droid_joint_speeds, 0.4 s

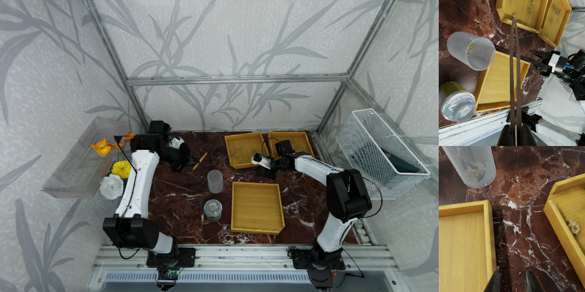R joints 16 105 70 -30 -39 -54, 365 -90 95, 14 70 -70, 98 -20 0, 24. L joints 0 85 96 -82 41 -32, 288 191 297, 24 -65 -72, 30 -65 69, 8. Camera -125 69 888, 64 4 -76, 2 -100 -3

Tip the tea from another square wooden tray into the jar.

[-0.06, 0.11, 0.11, 0.23, 0.20, 0.41, 0.74, 0.00, 0.00, 0.00, 0.00, 0.00, 0.00, 1.00]
